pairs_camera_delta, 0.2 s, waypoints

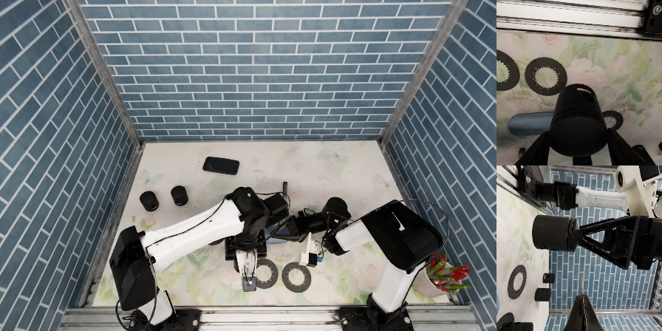R 80 202 766, -96 20 -19, 4 -57 -82, 2. L -11 251 722, -6 67 74, -99 3 -11, 56. Camera 889, 0 -64 -77

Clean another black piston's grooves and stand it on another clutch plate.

R: position x=-5 y=+18 z=+9 rotation rx=-5.4 ry=+1.6 rz=-2.7 grip=-2 | L: position x=+14 y=-7 z=+6 rotation rx=+2.5 ry=+3.1 rz=-0.7 grip=-41
